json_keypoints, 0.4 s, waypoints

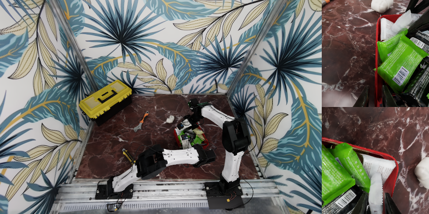R 359 -119 68, -4 40 -91, 85 49 18, 24. L 219 -89 65, 67 21 -71, 29 -96 -1, 17. Camera -109 70 895, 62 -3 -78, -2 -100 2
{"right": {"points": [363.9, -166.8, 178.1, 340.0, -129.5, 64.4, 377.9, -107.6, 72.3]}, "left": {"points": [138.4, -114.0, 150.5, 224.1, -106.6, 64.8, 213.4, -70.8, 65.3]}}

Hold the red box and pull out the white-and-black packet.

{"right": {"points": [364.6, -169.1, 182.3, 345.7, -127.9, 69.8, 376.0, -110.4, 76.7]}, "left": {"points": [137.5, -113.4, 144.7, 221.6, -99.8, 59.1, 214.0, -74.6, 59.7]}}
